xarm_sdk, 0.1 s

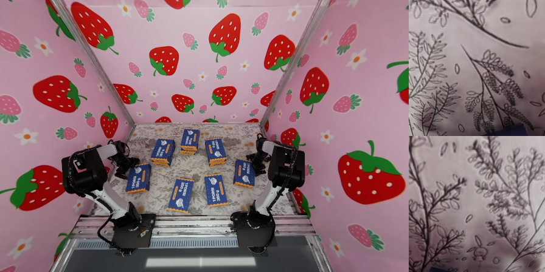R 285 -380 19, -8 4 -100, -98 -20 7, 95. L 270 417 22, -9 -3 -100, 94 -33 -8, 94. Camera -73 -51 800, 64 -1 -77, -1 -100 0
right.set_servo_cartesian([285.2, -380.5, 19.1, 175.7, 3.0, -78.6])
right.set_gripper_position(848)
left.set_servo_cartesian([269.5, 417.3, 22.3, -175.6, 3.3, 71.0])
left.set_gripper_position(840)

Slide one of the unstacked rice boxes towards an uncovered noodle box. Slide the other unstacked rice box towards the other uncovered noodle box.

right.set_servo_cartesian([246.2, -353.2, 22.8, 176.7, 3.3, -82.4])
right.set_gripper_position(849)
left.set_servo_cartesian([237.3, 395.1, 27.5, -178.2, 3.4, 75.7])
left.set_gripper_position(847)
